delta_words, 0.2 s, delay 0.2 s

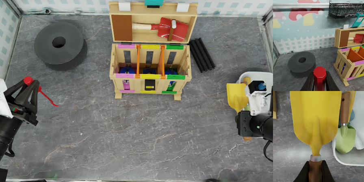R 322 587 113, 1 94 34, 100 -1 -1, 21. L -268 443 173, 28 13 95, 96 0 -28, 18. Camera 729, -1 94 33, 100 1 0

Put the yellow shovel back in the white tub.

R right 44 up 17 away 12 tipaway 2 ccw 1 tipright 1 close 21 L close 18
